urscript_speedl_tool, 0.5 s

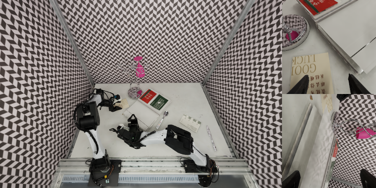R -64 800 392, 0 31 95, -8 -95 31, 90. L -189 813 537, 76 60 23, 24 7 -97, 64. Camera 881, -1 78 63, 100 1 0

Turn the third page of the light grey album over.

speedl(in_tool([0.000, 0.008, 0.002, -0.02, 0.01, -0.01]), a=5) # right
rq_move(7) # right
speedl(in_tool([0.000, 0.000, 0.000, 0.00, 0.00, 0.00]), a=5) # left
rq_move(76) # left
